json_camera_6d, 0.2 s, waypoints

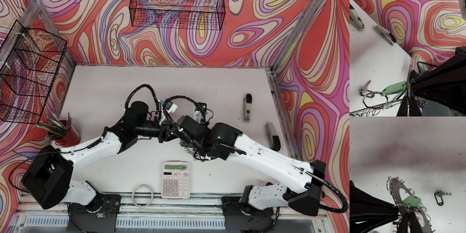R 59 62 774, -15 -9 98, 98 14 16, 2. L 29 59 788, 98 13 18, 15 23 -96, 2. Camera 932, 1 -50 -87
{"right": {"position": [0.059, 0.062, 0.774], "rotation": [0.157, -0.985, -0.070, 0.976, 0.144, 0.162], "gripper": 0.002}, "left": {"position": [0.029, 0.059, 0.788], "rotation": [0.166, -0.964, -0.207, 0.145, 0.232, -0.962], "gripper": 0.002}}

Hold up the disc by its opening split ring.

{"right": {"position": [0.060, 0.061, 0.768], "rotation": [0.172, -0.983, 0.057, 0.974, 0.178, 0.138], "gripper": 0.000}, "left": {"position": [0.025, 0.066, 0.781], "rotation": [0.202, -0.977, -0.068, 0.143, 0.098, -0.985], "gripper": 0.000}}
